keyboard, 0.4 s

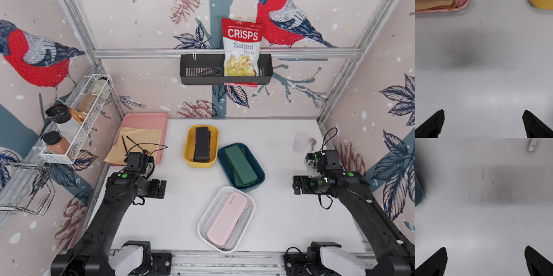R 379 746 365, 4 92 39, 100 -3 -3, 92. L -231 754 359, 4 94 35, 99 0 -10, 92. Camera 881, -1 77 64, 100 1 0

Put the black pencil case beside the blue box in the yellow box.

R> w1
